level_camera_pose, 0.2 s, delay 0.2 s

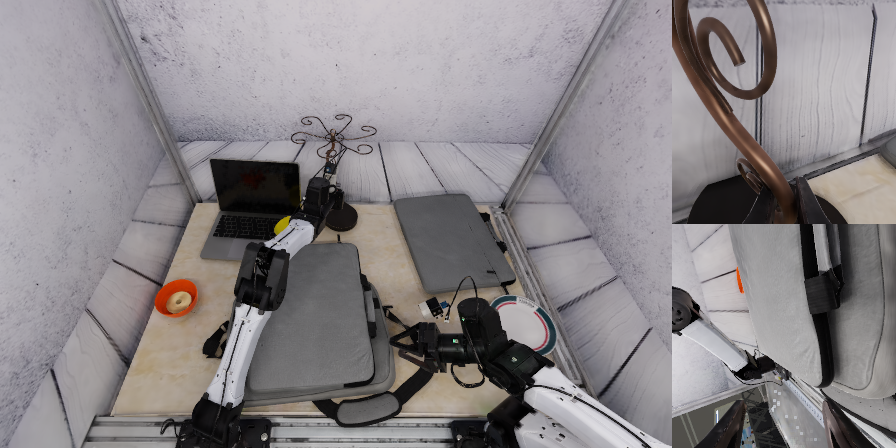R 148 723 279, -87 46 18, 44 89 -11, 53. L 5 729 817, 33 23 92, 94 0 -34, 12. Camera 876, 1 75 66, 100 -1 0
R537681320413546518544589489053 L501682454533523592594500466012

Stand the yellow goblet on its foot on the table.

L504681450532524592594500467000
